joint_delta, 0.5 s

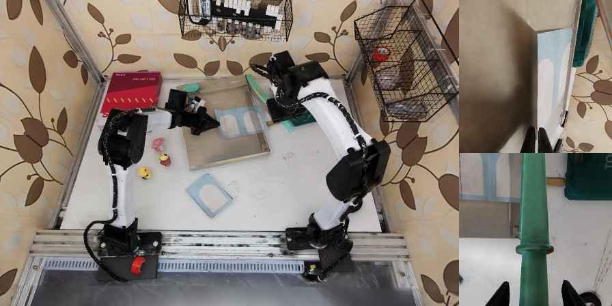R joints 21 97 100 -80 7 7, 328 -196 237, 27 -2 -96, 21 -98 7, 44. L joints -20 129 81 -4 50 -46, 437 19 61, 13 -86 -49, 8 -49 87, 1. Camera -185 -30 919, 50 0 -87, -3 -100 -2

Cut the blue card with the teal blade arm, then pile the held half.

R500513496508494496501 L453533554538448431499
